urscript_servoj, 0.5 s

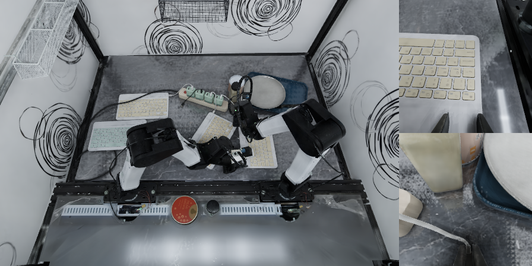R joints 30 100 35 20 23 24, 355 -164 16, 74 -1 -67, -2 -100 -1, 9. L joints -73 116 46 40 18 10, 118 -151 19, 3 -85 -53, -100 -3 0, 28. Camera -168 28 854, 45 0 -89, -1 -100 -1
servoj([0.5201, 1.7488, 0.6032, 0.3516, 0.3962, 0.4164]) # right
rq_move(230) # right
servoj([-1.2788, 2.0175, 0.8005, 0.6932, 0.3122, 0.1718]) # left
rq_move(178) # left

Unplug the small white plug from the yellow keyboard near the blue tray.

servoj([0.4886, 1.7798, 0.6727, 0.3832, 0.3824, 0.3912]) # right
rq_move(255) # right
servoj([-1.2805, 2.0325, 0.7859, 0.6221, 0.3231, 0.1722]) # left
rq_move(180) # left
